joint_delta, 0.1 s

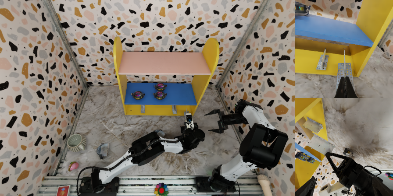R joints -26 96 71 -73 -47 41, 296 -310 158, 23 70 -68, -88 -15 -45, 88. L joints -69 146 102 31 -63 -26, 351 -205 114, 99 -9 -11, -7 -97 23, 2. Camera -116 65 880, 64 -1 -77, -1 -100 1

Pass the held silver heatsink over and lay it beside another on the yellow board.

R502449495540593442501 L518588634396473578498
